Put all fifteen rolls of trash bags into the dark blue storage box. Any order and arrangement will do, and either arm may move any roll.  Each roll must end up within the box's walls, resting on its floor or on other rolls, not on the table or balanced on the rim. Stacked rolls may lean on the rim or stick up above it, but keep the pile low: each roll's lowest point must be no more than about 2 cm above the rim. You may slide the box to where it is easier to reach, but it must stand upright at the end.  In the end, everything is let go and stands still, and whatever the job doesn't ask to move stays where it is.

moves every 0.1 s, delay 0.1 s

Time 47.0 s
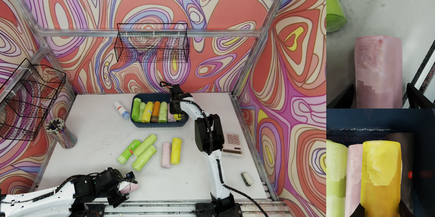C551 R522710413498589545600502500037 L454720300539590521550499413057

R506497487496501499517 L501501502500500500460
R507487477494502498500 L496504499499500502460
R508469465494505500500 L493488497497499503460
R507451454496508502500 L489473495496499505460
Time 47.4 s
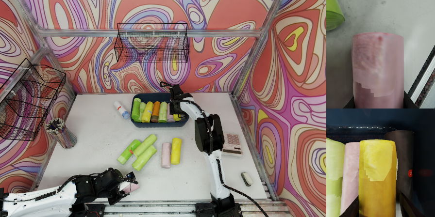C551 R523709410499591542600501499054 L454720300539590521550499413042

R504447438498513505505 L496451509495495502460
R502451428501517507505 L507436524495492497490
R498467416498521507507 L514436552496484493490
R494480412496524507505 L517445568496481491490
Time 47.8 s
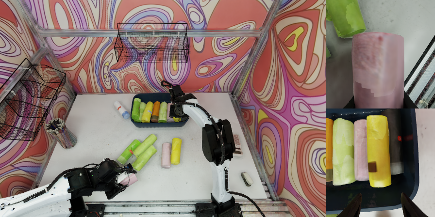C551 R522696392498591541599506490059 L454705306537590524558497418042

R488487414495526507507 L516460583495475490490
R486491415495528507505 L519464592497471487490
R480491420497530507506 L520468596499468486490
R477491424499531506500 L521469600500466485490
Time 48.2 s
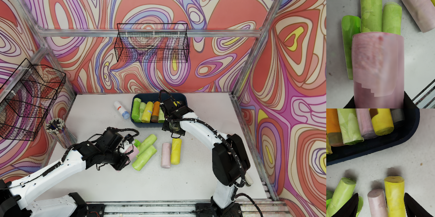C551 R513692364498592538595513472068 L456695332532590528579490440041

R469492431500530506500 L517475600500466486490
R464494437501528506500 L512481600500466488490
R458497442501525506500 L509487597499468490490
R453498447502522506500 L507492594499471492490
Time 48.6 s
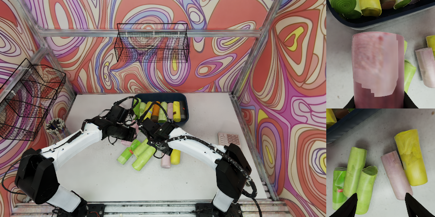C551 R496690341497593538587521455070 L461690362529588536594481470041

R450504456502519504500 L506496590499475493490
R452511463502517502500 L506499585499478493490
R468514476502514500500 L505501568500484494490
R481515486502512499500 L503502553501489495490
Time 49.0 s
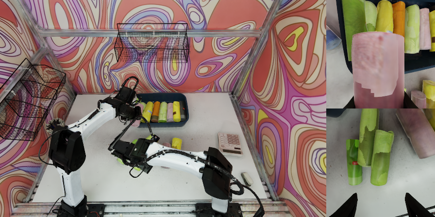C551 R474691324493592539579529446070 L465690391526587542597475493041

R498509496502509497500 L499501529500493497490
R504503503503507497500 L498499517500496498490
R508499506503505497500 L496497509
R509499506503504496500 L496497509
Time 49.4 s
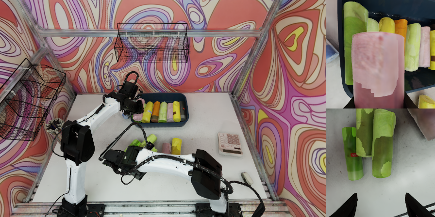C551 R469695320494592539575530441070 L466691398525587543596473500041

R509499506502503496500 L497497510
R509499506502502496500 L497497510
R508500504502502496500 L498498509
R507501502501501496500 L499500505
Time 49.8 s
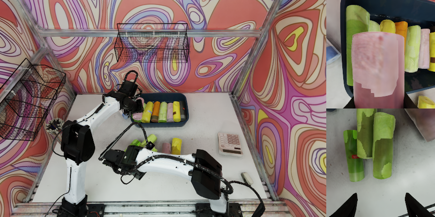C551 R470694321495591540574530441070 L465691400525587544596472501041

R505501501 L501500503
R503501501 L502500502
L502498502
L502498502
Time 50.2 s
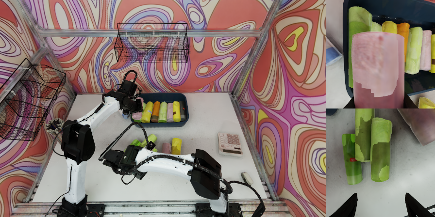C551 R472694321498591541575528440070 L464691400524587544596472501041

L501498502
L501500501
hold
hold
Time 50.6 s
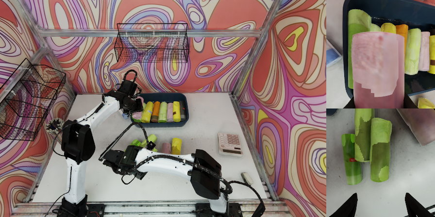C551 R472694321498591541575528440070 L465690401525586544596472501041

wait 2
R497506509500499503500 L500502498
R494512518501499505500 L499503497499500501490
R495530526501500505500 L500507506497500502490
R496545528500501503500 L501512516495500503490
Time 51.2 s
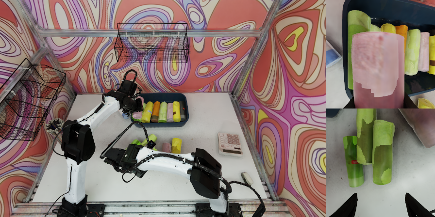C551 R471696325497591542574530440070 L465691401525586545596472501041

R495551520 L506519534497500502490
R492549512498500501500 L507525542499499502490
R490538505 L505528532501500500490
R490530503498498502500 L503527519503500500490
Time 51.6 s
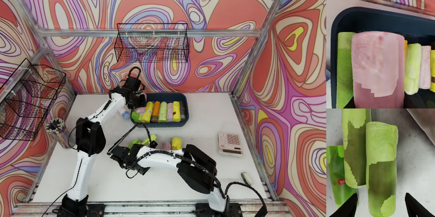C551 R472711332500591542572529437070 L469696415524585546596471502041

R494525501498498502500 L499522503
R497523500 L499517501502501500490
R500517498498499500460 L498509498
R501511497498499499460 L497502494499500502490
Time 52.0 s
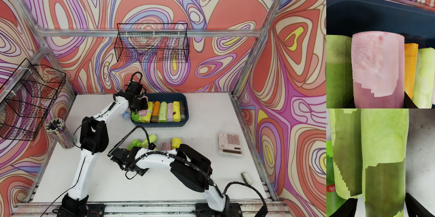C551 R470717333499591542572530438061 L470706417526585546595470501041

R503507496498499499460 L495500492498500503519
R505506495497499498463 L493500490497500503519
R509489493497498496463 L489492482495500504517
R512472491496498495463 L479487474492499506500
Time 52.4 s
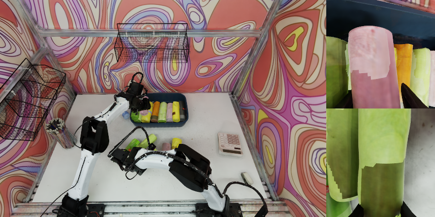C551 R470718333500591542572529437038 L472706417528584547595468500059

R520453492494493495490 L475468464495502507500
R525437494493488496490 L473450459498505507500
R546436502492482497490 L482447445505515509505
R563442510491478496490 L493450437513523509505
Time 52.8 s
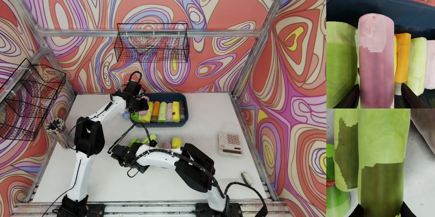C551 R475708332503593537577522440038 L468698409527586544596471498060

R573455521491473496490 L500469422514530512507
R574467527490470495490 L507480419516534513500
R562472538492467497490 L510492419515535513500
R552473546495464499490 L507499419514533513500
